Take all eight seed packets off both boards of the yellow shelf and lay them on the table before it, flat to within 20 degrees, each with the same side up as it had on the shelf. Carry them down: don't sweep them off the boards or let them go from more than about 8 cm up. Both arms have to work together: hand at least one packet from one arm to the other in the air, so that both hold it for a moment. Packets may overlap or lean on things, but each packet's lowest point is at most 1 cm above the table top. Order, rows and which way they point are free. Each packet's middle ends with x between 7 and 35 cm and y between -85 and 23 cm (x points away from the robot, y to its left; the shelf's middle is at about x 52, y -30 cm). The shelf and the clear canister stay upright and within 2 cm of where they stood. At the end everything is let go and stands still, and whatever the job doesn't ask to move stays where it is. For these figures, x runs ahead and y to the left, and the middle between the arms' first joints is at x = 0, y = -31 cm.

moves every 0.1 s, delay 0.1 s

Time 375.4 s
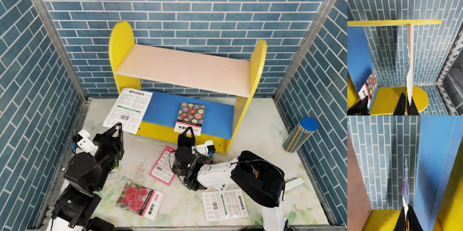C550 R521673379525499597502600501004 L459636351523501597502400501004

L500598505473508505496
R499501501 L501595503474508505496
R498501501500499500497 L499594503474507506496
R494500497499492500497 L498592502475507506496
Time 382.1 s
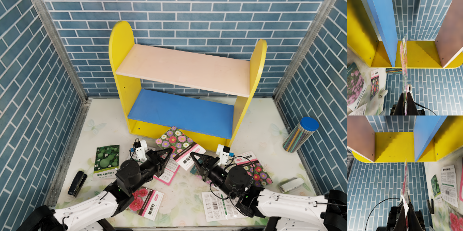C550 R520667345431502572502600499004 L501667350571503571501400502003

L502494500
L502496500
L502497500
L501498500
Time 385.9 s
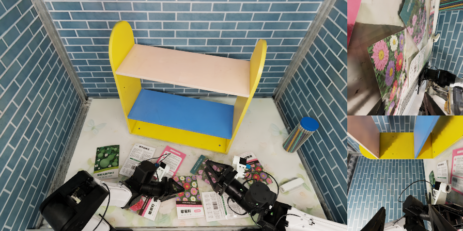C550 R532666332431501572502600500058 L511710323588547505547412504049

L498504497
L498503498
L498503497
L498503497
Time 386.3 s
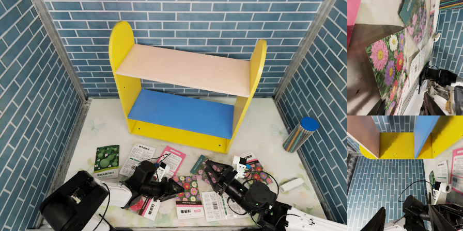C550 R532666332431501572502600500058 L511710323588547505547412503049

L499503497
L499502498
L499501499
hold
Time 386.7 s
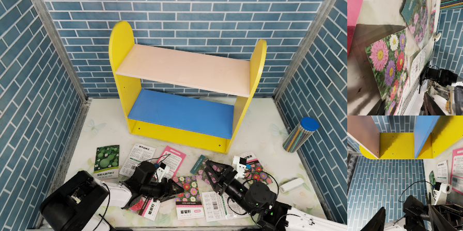C550 R532666332431501572502600500058 L510710323588548505548412504049

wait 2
L495504496498501503500
L490508494497502505500
L482508491497502508500
L476505492497502509500
L474497493497502509500
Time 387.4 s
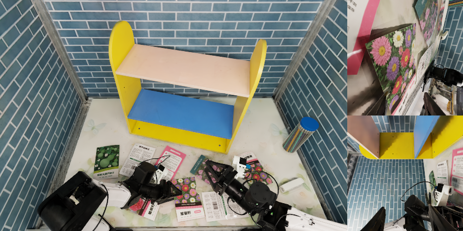C550 R532666332431501572502600500058 L506713321584554503554416506049

L474493493496502508500
L481478494496501505500
L488465497497501503500
L497453499499501500500
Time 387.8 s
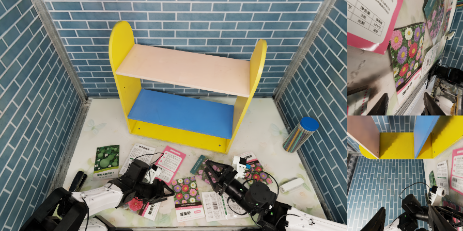C550 R532666332431501572502600500058 L499708320581559503559419507049

L501448501499501500500
L503457501500500499500
L504465502501501498500
L502481500
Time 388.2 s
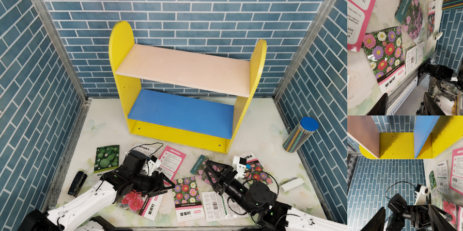C550 R532666332431501572502600500058 L501694322582557505557418504049

L501488500
L501490500
L502489501
L503488502
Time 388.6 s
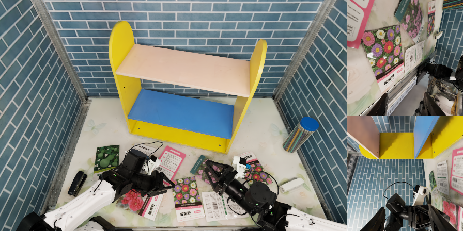C550 R532666332431501572502600500058 L500694321581558503558419506049

L504487502
L503488503
L502492502
L501497500
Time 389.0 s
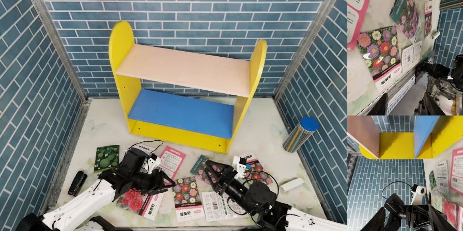C550 R532666332431501572502600500058 L501691322582557504556418504049

hold
hold
hold
hold
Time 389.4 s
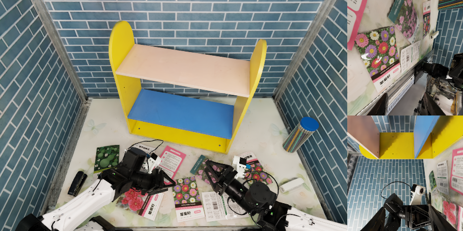C550 R532666332431501572502600500058 L501691322582556504556417503049

hold
hold
hold
hold
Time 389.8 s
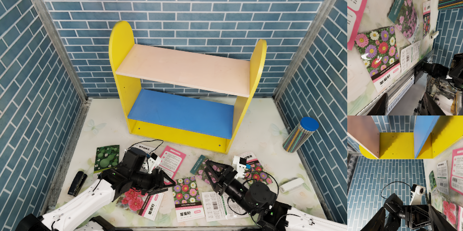C550 R532666332431501572502600500058 L501691322582556504556417504049

hold
hold
hold
hold
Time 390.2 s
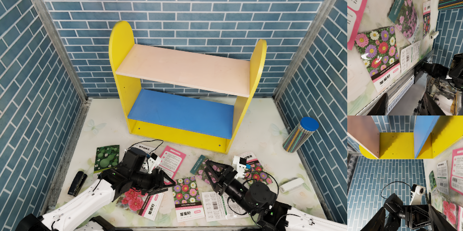C550 R532666332431501572502600500058 L501691322582556504556417504049

done
